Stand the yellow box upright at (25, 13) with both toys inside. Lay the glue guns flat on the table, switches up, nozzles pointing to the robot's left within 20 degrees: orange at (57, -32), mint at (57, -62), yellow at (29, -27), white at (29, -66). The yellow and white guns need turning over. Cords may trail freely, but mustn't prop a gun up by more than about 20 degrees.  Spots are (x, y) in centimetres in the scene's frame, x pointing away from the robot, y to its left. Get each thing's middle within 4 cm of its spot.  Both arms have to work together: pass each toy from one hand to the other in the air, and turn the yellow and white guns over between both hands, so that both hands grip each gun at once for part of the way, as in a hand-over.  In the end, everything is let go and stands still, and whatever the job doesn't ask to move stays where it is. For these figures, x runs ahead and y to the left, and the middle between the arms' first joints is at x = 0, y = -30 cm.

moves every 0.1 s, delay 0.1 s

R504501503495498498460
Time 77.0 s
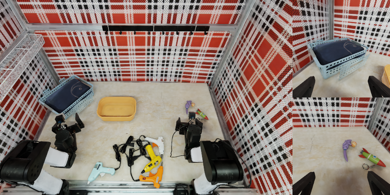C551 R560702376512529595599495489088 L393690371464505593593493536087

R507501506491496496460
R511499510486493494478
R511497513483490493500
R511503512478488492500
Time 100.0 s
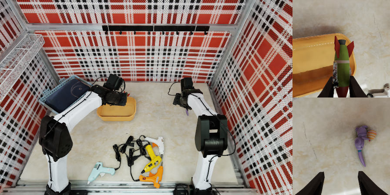C551 R556701402506588547594510469056 L466687395523585547597485480022

R529515509502512491500 L482546503493503512490
R525512508502510492500 L488542504495503508490
R524512506502510493500 L492547506496502506490
R522510505502509493500 L494546507497501504490
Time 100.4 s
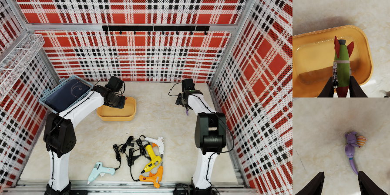C551 R562705405516586548592504462056 L462696395515590542597494478022

R518508503501508494500 L496536508
R514508501500507496500 L497533508
R511508499500506497500 L497529509
R510506499500505497500 L497527507
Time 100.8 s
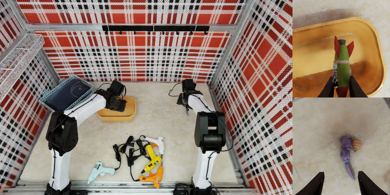C551 R565705406520585548591502458056 L462704396514590541597495477022

R509506499500505498500 L496527506
R509506498499504498500 L496527505
R508507498499503498500 L496525505
R505506498 L495525505
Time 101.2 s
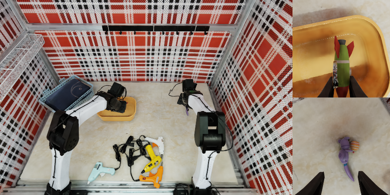C551 R566706407523585548590501456056 L462708397515590541597495477022

R502504498 L495526504
L495524503
L495523503
L495523503
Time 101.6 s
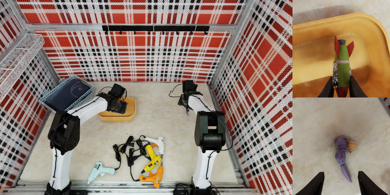C551 R567707406524585547589500455056 L462711397515590542597495477022

L495521503
L494520502497500502490
L494519502497500502490
L494518501497500502490
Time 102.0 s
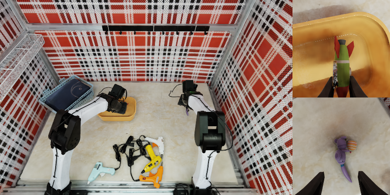C551 R567707406524585547589500455056 L462712398515590542597495477022

L494517501497500502490
L494518501497500502490
L495516500498500502490
L497510500
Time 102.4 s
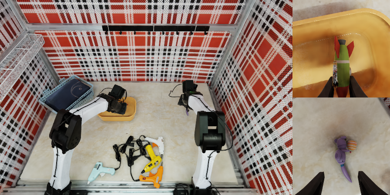C551 R567707406524585547589500455056 L461715398514590541597496477022

L500502500
L501498502
L501497501
L501498501
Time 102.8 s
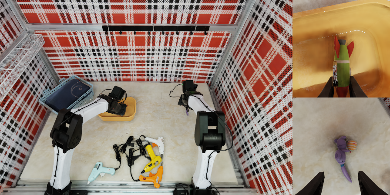C551 R567707406524585547589500455056 L461717398513591540597496477022

L501498500
L501498500
L501498500
L501498500
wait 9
R502509505 L501498500500500500524
R503519509 L501498500500500500524
R504527512 L500498500500500500520
R505534513
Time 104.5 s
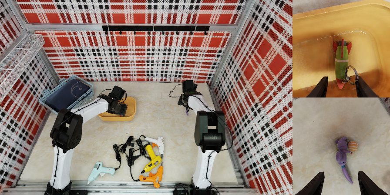C551 R567709407524584548589500455056 L460717398513591540597496477044

R506531511 L500485499
R505525511 L499471497
R504519510 L499458495
R503516508 L497453492
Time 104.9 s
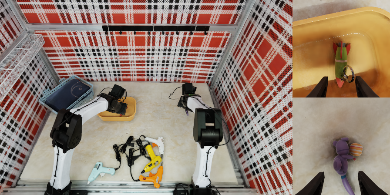C551 R569717410524585547589500455056 L461713399513591540597496477044

R502514507 L496453490
R502513506 L495461489
R502512505 L495471489
R503511504 L495478489497500501500
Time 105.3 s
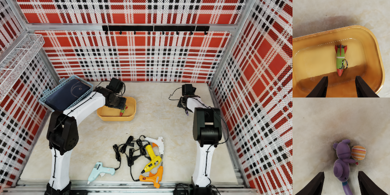C551 R569719411524585548589500455056 L461700399514590542597496477044

R503510504 L495482490
R503509504 L496483491
R502510503 L497484492
R502510503 L498482493
